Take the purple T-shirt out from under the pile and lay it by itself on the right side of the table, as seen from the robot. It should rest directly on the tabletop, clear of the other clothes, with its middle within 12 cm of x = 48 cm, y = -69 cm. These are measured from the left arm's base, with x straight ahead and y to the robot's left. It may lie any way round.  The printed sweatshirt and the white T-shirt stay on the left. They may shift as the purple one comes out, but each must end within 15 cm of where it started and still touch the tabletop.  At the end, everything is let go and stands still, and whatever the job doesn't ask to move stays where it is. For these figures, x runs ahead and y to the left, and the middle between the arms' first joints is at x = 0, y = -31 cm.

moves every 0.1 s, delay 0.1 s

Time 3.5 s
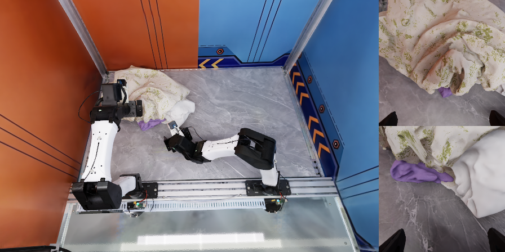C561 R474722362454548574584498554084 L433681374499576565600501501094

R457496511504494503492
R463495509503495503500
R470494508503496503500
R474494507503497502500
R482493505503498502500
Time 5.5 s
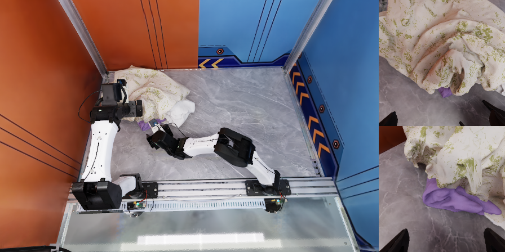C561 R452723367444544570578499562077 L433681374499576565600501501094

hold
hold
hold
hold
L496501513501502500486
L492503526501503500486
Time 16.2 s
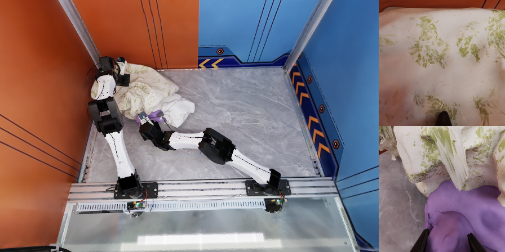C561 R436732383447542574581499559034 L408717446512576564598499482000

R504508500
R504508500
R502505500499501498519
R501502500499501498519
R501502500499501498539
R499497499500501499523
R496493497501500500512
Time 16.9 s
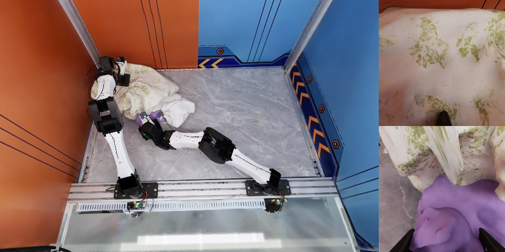C561 R437734384448544573581499558068 L408717446512576564598499482000

R497493497
R497493497
R497493497
R497495499
R497498501
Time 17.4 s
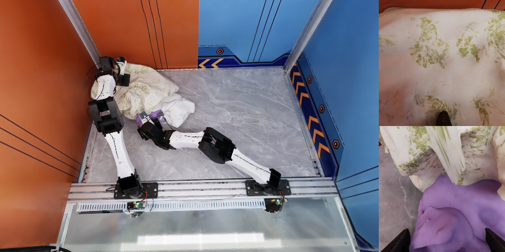C561 R437734384448545572581499559074 L408717446512576564598499482000

R496501502
R497501502
R497504501
R498506500
R498506500
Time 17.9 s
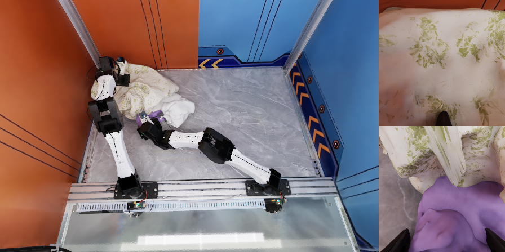C561 R436734384448545573581499558074 L408717446512576564598499482000

R498506500
R498505500501500500460
R498505500501500500460
R500509500500500499460
R501513499499499498461
R501514499498499498465
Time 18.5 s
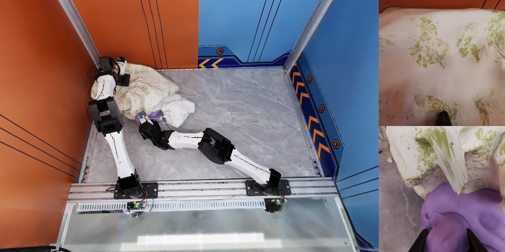C561 R435732384448542575582499557035 L408717446512576564598499482000

R502515500498499498467
R502514500498499498468
R502514500498499498468
R502514500
R502514500
R502514500
R503514500
R502514500
R503514500
R502514500
R502514500497499499490
R501509495497498499490
R499505489497497499490
R496504484498496499490
R493503478498494499490
R489502472497492498490
R487501469497491498490
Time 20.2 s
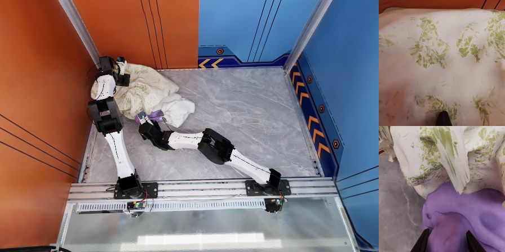C561 R435732384448541575582497558033 L408717446512576564598499482000

R484500463497490499490
R481500457497488499490
R479499451496486500490
R476498445495485500490
R474497439494484501490
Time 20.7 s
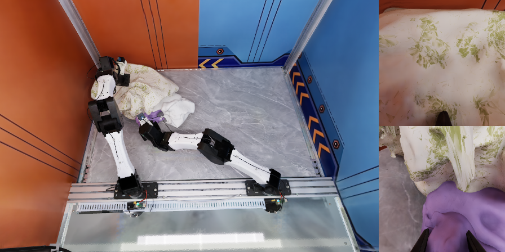C561 R435733383448541575580494559033 L408717446512576564598500482000

R472496433494482501490
R470495428494480501490
R471495432494481501490
R470494431494480501490
R471493430494479501490
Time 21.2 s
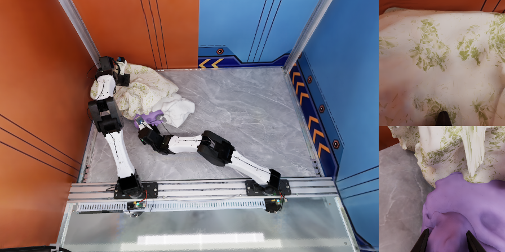C561 R434733377445541573578493562033 L408717446512576564598500482000

R472493434494480501490
R472492431494479502490
R473492428494478502490
R474491432494479501490
R474490428494478501490
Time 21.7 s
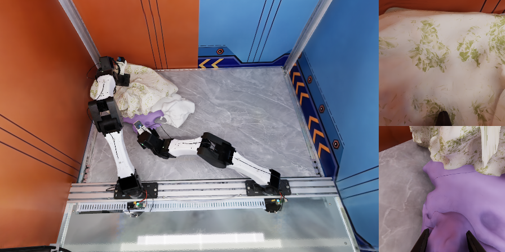C561 R432734370441541570574493566033 L408717446512576564598500482000

R475490434494479502490
R476489432494478502490
R476489430494478502490
R476488430494478502490
R476488432494478502490
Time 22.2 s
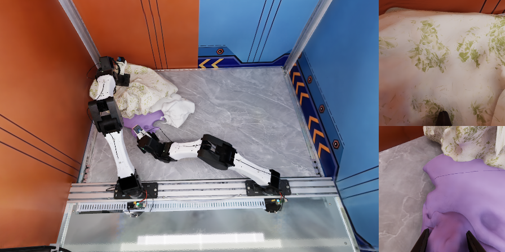C561 R432734365439541568572493569033 L408717446512576564598500482000

R476488434494479502490
R477488436494479502490
R477487436494479502490
R477487435494478502490
R478487434494478502490
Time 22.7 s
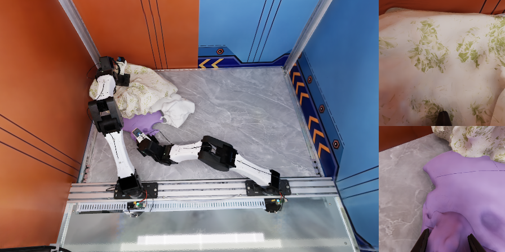C561 R432734361437542565570493572033 L408717446512576564598500482000

R478487436494479502490
R478487439494480502490
R478487443494480502490
R478487444494481502490
R478487444494481502490
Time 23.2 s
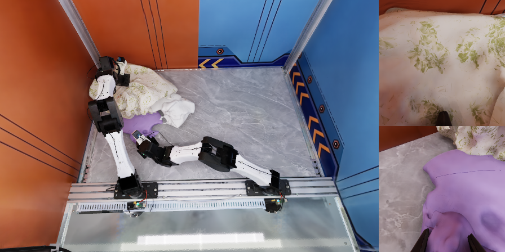C561 R432734359436542564568493573033 L408717446512576564598500482000

R478487444494481502490
R478487444494481502490
R478487444494481502490
R478487444494481502490
R481484438494477502490
R484481432494474502490
R486478426494471502490
R484478432495474502490
R485476434495473503490
R490474432496471504490
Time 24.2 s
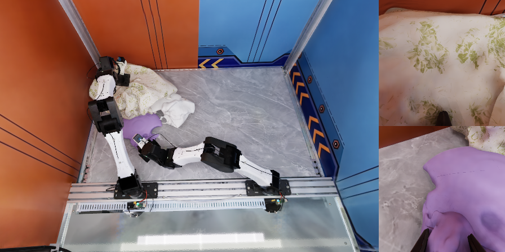C561 R434734352431545557561494579033 L408717446512576564598500482000

R496472427496468504490
R492472433497472504490
R496471432497471505490
R502471432498470506490
R512469431497468506490
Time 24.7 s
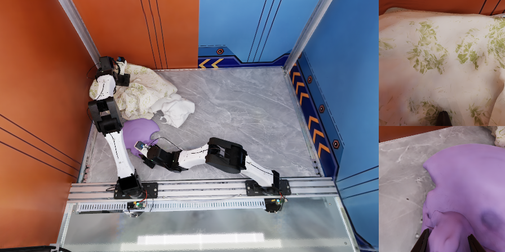C561 R437734341423548542545495589033 L408717446512576564598500482000

R515469431497467506490
R520468436497469507490
R525468441498472508490
R519468450498476508490
R523468461499481508490
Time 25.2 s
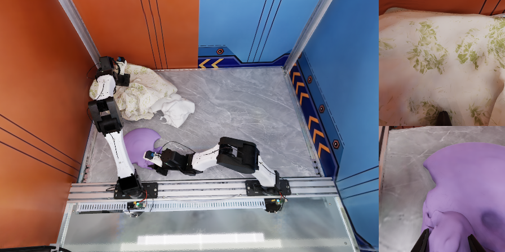C561 R449734327415550519520497598033 L408717446512576564598500482000

R527468469499485508490
R535468474499486508490
R537468480499488508490
R538468486500490509490
R538468491501491509490
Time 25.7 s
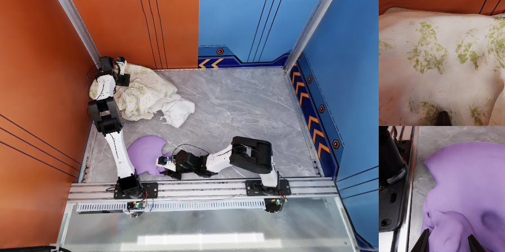C561 R466733319414551504505501600033 L408717446512576564598500482000

R538468493502492509490 L500495497
R538469495502492509490 L499489495
R537469496503492510490 L499484493
R537469496503492510490 L500474493
R537469496504492510490 L501466494
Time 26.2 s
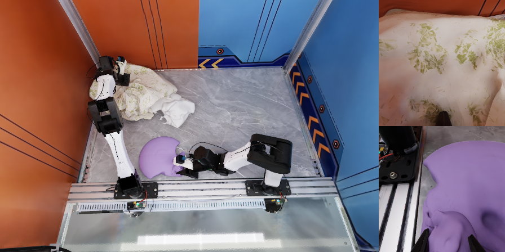C561 R483732318414552498500504600033 L408716445512576564598500482000

R536469496505491511490 L500460495
R535469498505491511490 L500454494
R534469500506490511490 L500455489
R534469501506489511490 L499458485497501499500
R534471503507490511490 L497466475496501499540
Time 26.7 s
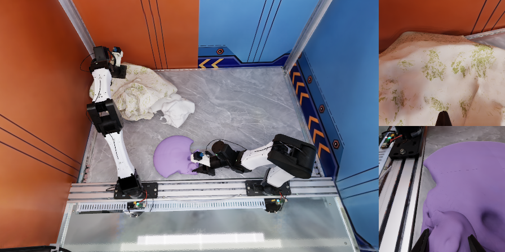C561 R502731321414551495498507600033 L408698445511573567598502482000

R533473505508492511490 L494476466495501498540
R534476505508493510490 L493486458493500498526
R521477501508493509490 L494489467495500498500
R520479504508494508490 L495486469498501499536
R522481507508496508490 L496487468498502499536
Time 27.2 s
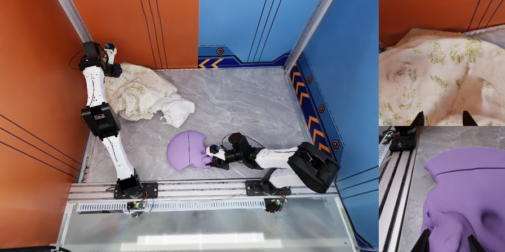C561 R517728327413549496500508600033 L406687434511575566598501482057

R530481514508499508490 L495489462498502499519
R521482508508497507490 L494489472
R519483508509496506490 L496490477500501499518
R520484511508496506490 L498492482500502499518
R525481521509498507490 L499497481498502498509
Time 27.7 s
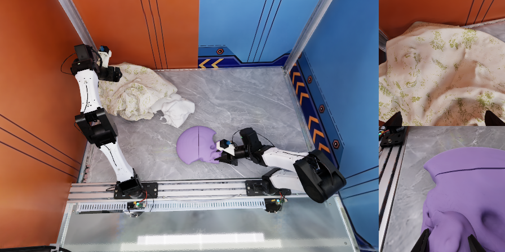C561 R529728334413549502508509599033 L404682424511575565598501482089

R515478518511496507490 L498497485
R514478517511495507490 L499498490
R517480517511495507490 L501501493
R524480523510498507490 L502503494
R515480517511497506490 L502503494
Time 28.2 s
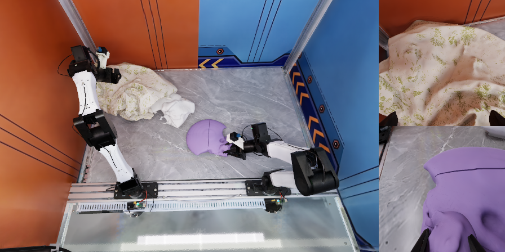C561 R542728345413549511518509598033 L403681421512575565598501482094

R514480516511496506490 L502503494
R517480518510497506490 L501503495
R524480526509499506490 L500502497
R516480519510498506490 L500500498
R515480517510498506490
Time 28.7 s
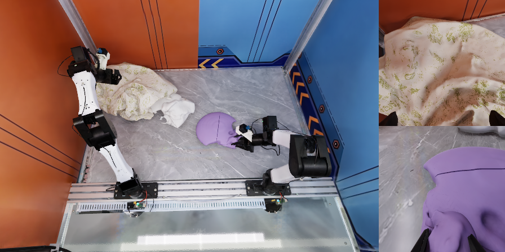C561 R552728355415549517524507597033 L403682420514576564598499481094

R516481518510499506490
R523481527509501506490
R516480522510500506490
R515480522510504506490
R516480523509508506490
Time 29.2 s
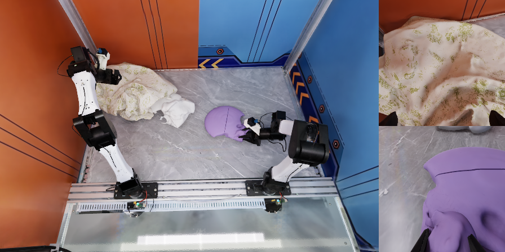C561 R561728363416549522529506596033 L403682420514576564598498481094

R516480525508510506490
R520480532509513505490
R523479537509515504490
R521480535509514503490
R523482537509515503490
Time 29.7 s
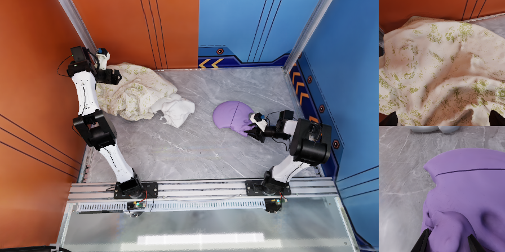C561 R571728372421547539547506588033 L403682420514576564598498481094

R525483539509516502490
R523485535509515500490
R525485536508516499490
R527485538508518499490
R525486534508516499490
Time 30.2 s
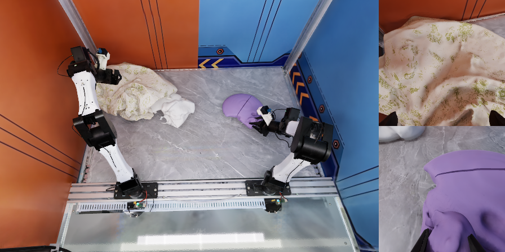C561 R579728382429546554563507577033 L403682420514576564598498481094

R527485535509516498490
R526483534509515497490
R524482533509514497490
R522485528510512496490
R520486525511509496490
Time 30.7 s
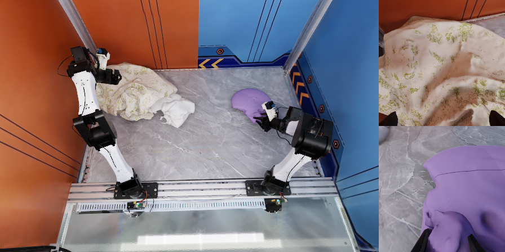C561 R588731392442547566578509562033 L403682420514576564598498481094

R519489521511508495490
R516489516509506495490
R513492511508505496490
R510494507506503496490
R509497504506503496490
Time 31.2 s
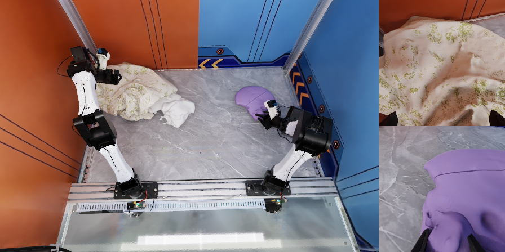C561 R591731395446545571581506558033 L403682420514576564598498481094

R508499502505502497490
R507501500504502497490
R507502499503502497490
R506502499502503497490
R506502499501503497490
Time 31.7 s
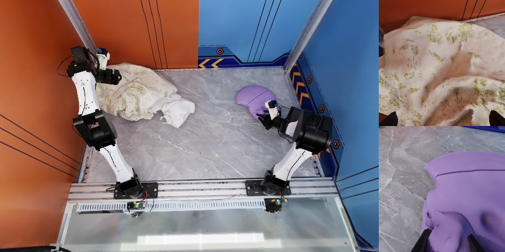C561 R592732396446542573581502559033 L403682420514576564598498481094

R505501499500503498490
R505501499500503498490
R505501499500503498490
R506501499500503498490
R505501499499503498490
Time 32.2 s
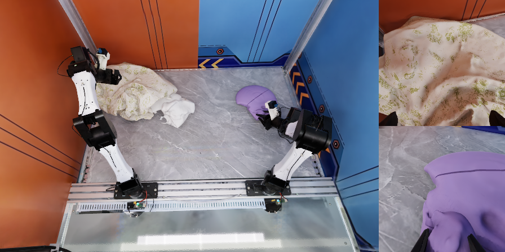C561 R592732396446541573581502559033 L403682420514576564598498481094

R505501499499503498490
R505501499499503498540
R505501499499503498540
R504500498500502498535
R499495500
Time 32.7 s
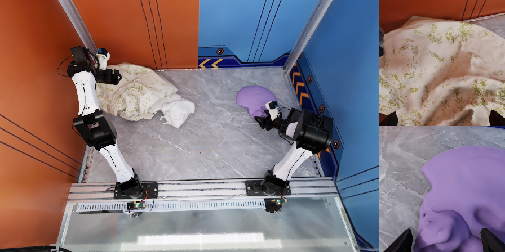C561 R595734395450545574583503555073 L403682420514576564598498481094

R496492501503498499500
R497492502503498499500
R497492502503498499500
R497492501503498499500
R501484496503498499500
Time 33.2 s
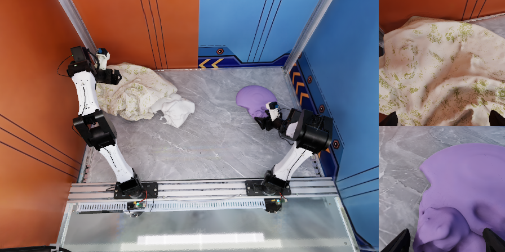C561 R595734395450544574583503555074 L403682420514576564598498481094

R505476492
R510466483
R514461474
R515462469499498502500
R513463467499496503500
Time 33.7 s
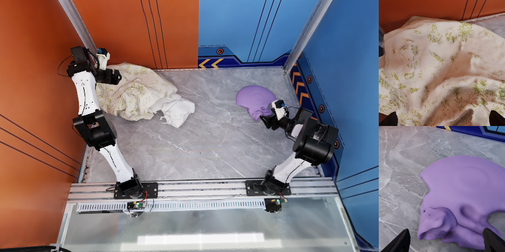C561 R600723390453543577585498553074 L403682420514576564598498481094

R509471473498495504500
R505477477498495504500
R498486485499495504500
R494491491500495504500
R495493497501496503500
